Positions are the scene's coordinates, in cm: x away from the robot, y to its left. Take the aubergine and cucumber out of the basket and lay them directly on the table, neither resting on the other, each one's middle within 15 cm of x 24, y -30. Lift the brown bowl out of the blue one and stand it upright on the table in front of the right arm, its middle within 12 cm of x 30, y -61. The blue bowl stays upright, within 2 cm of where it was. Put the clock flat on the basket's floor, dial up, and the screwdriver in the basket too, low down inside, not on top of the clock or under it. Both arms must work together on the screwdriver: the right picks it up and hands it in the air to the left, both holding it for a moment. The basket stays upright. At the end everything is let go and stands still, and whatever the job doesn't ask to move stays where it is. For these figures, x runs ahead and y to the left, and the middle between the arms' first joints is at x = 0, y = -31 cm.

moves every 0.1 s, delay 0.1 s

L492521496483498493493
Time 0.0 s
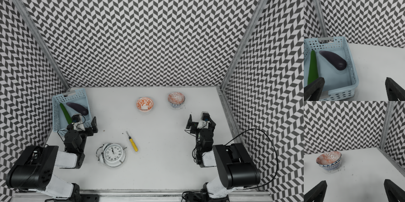C551 R565688374513510599599503487095 L405693374488516598599500512095

L483542491466495487493
L464544488455486483485
L451545484449478482489
L447539483448474483483
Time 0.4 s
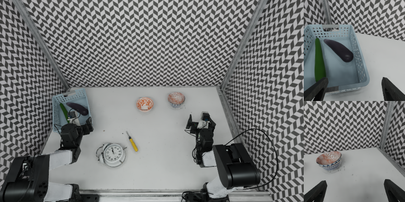C551 R565688374513510599599503487095 L397697375482538591597494522081

L447533481450472484488
L453522490459474488484
L457513498467477492490
L469510500476483495490
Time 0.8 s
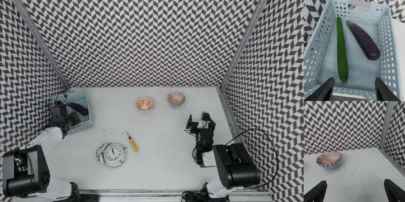C551 R565688374513510599599503487095 L380698379470571564588493548060

L477506501482487497495
L486508494487491498500
L492508491491494499500
L494507490494496500500
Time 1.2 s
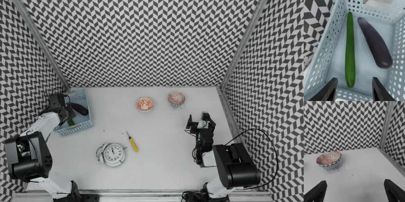C551 R565688374513510599599503487095 L374699381468581549582498557053

L494505493496496500500
L494503495497497501500
L494502496497497501500
L494502497498497501500
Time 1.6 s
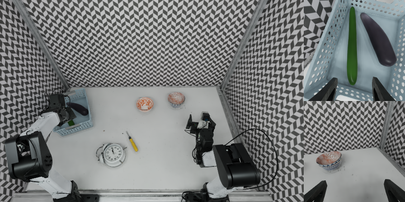C551 R565688374513510599599503487095 L374700380467582547581499558053

L496500499
L498499500
hold
hold
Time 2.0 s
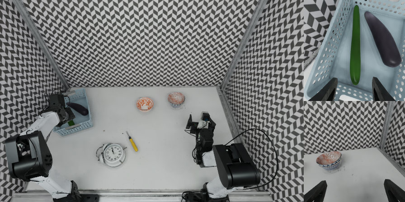C551 R565688374513510599599503487095 L373700379465583545580501560053

hold
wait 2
L492507517503502501500
L483514533507504501500
L475529543507504501500
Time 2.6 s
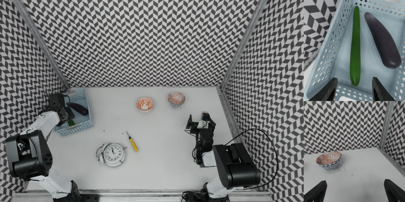C551 R565688374513510599599503487095 L372701381465582545579501561053

L472538545506504501500
L478535539505505501500
L484528533504505501500
L491517523504504501500
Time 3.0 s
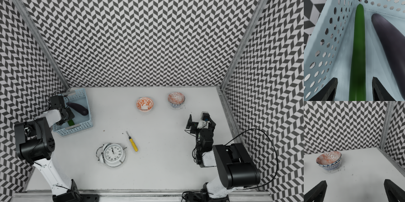C551 R565688374513510599599503487095 L362718391465583544579501561053

L495511517503502501500
L499508510
L501508506501502500500
L501505504
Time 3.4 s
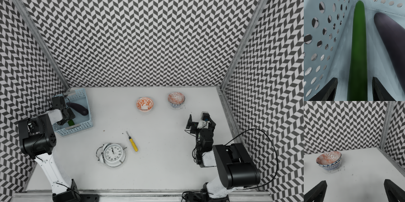C551 R565688374513510599599503487095 L361722394465583544579501561053

L501503504
L501501504
L501500505
L501500505
L501500504
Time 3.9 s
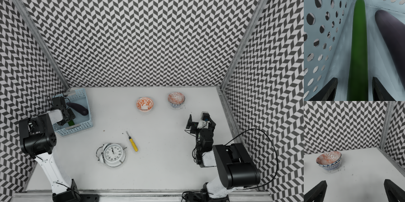C551 R565688374513510599599503487095 L361723394465583544579501561053

L501500504
L502500503
L502500502
L502501500
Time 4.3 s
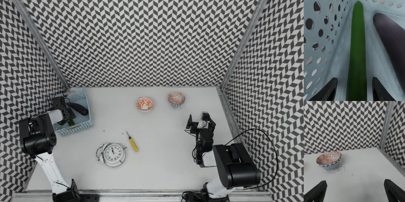C551 R565688374513510599599503487095 L360723395465582545580501560053

hold
hold
hold
hold
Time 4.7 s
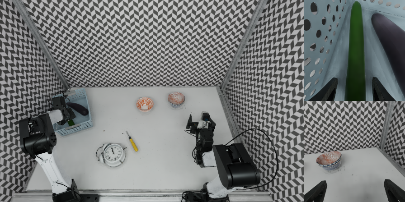C551 R565688374513510599599503487095 L361722395466582546580500560053

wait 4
L500501499499499500460
L500501499499499500460
L500501499499499500465
L500501499499499500474
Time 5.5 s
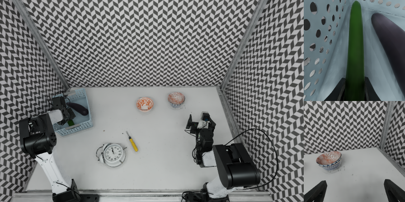C551 R565688374513510599599503487095 L361723395466582546580500560026

L500501499499499500475
L500501499499500500475
L502484492497499499490
L505468485494499498490
L507441480494498499490
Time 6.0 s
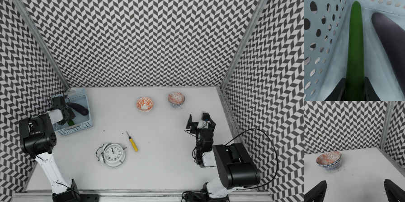C551 R565688374513510599599503487095 L361722394467584543580501560026

L508416478496497500490
L512408478500495501490
L520415476502495502490
L535440474502495501490
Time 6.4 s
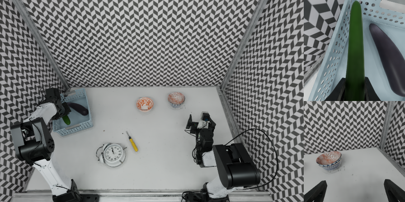C551 R565688374513510599599503487095 L363702390466585541579502561026

L546459475502494501490
L560479476503494501490
L569494473503493501490
L573510469501493501490
